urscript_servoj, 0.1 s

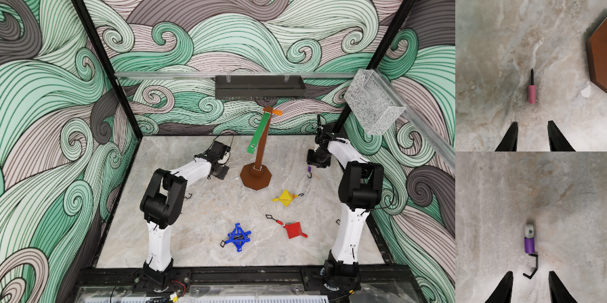R joints -5 125 103 -55 3 12, 475 -357 67, 24 -8 -97, -31 -95 0, 38. L joints -25 115 81 -26 -4 5, 446 104 62, 49 -14 -86, -46 -88 -12, 34. Camera -135 75 876, 65 -1 -76, -1 -100 1
servoj([-0.0887, 2.1805, 1.7982, -0.9523, 0.0527, 0.2165]) # right
rq_move(150) # right
servoj([-0.4445, 2.0066, 1.4140, -0.4578, -0.0767, 0.0866]) # left
rq_move(161) # left

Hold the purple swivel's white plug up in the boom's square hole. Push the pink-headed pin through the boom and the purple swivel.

rq_move(153) # right
servoj([-0.4426, 2.0148, 1.4144, -0.4448, -0.0707, 0.0848]) # left
rq_move(164) # left
